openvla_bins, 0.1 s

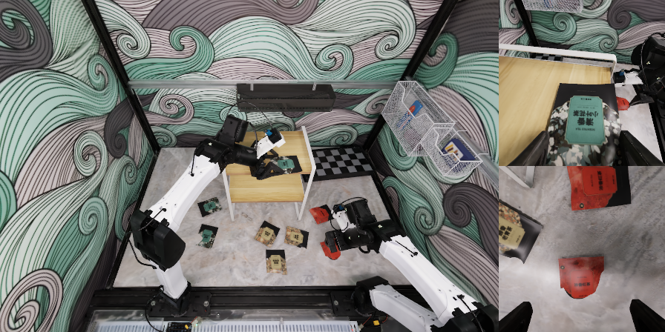R 327 268 818, -9 38 92, 97 -17 17, 93. L 89 -8 719, 87 19 45, 17 75 -64, 67. Camera 890, 0 -64 -76

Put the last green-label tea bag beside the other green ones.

128 128 128 128 128 128 255 125 122 120 128 128 128 172
